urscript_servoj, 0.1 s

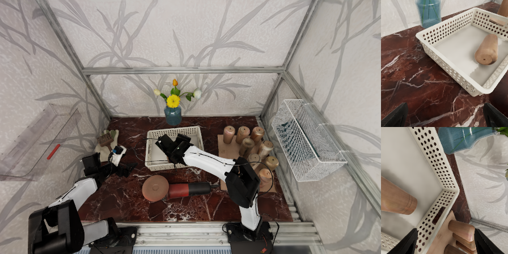R joints 51 111 91 -38 46 -26, 386 -14 186, 79 -15 -59, 52 -36 78, 72. L joints 17 75 30 1 46 33, 328 274 127, 68 -55 -48, -62 -78 1, 95. Camera -91 -45 878, 64 -1 -76, -4 -100 -1
servoj([0.8975, 1.9433, 1.5937, -0.6689, 0.7946, -0.4594]) # right
rq_move(60) # right
servoj([0.2919, 1.3085, 0.5314, 0.0167, 0.7982, 0.5797]) # left
rq_move(1) # left

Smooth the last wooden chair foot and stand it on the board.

servoj([0.8631, 2.0150, 1.7195, -0.7846, 0.5856, -0.6539]) # right
rq_move(61) # right
rq_move(0) # left
